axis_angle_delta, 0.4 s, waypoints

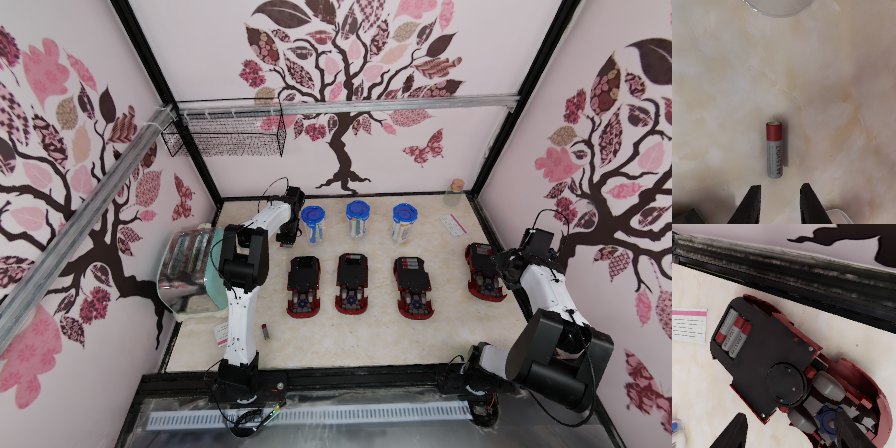R 271 -457 131, 50 -27 -82, -85 -33 -40, 54. L 475 237 61, 25 23 -94, 96 -17 21, 27. Camera -150 49 860, 65 0 -76, -3 -100 -3

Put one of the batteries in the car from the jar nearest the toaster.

right position: 0.0 0.0 0.0; rotation: -0.65 -0.03 -0.76 0.1; gripper: 5.5
left position: 0.5 0.8 -4.2; rotation: 0.45 0.66 0.60 1.1; gripper: 2.6
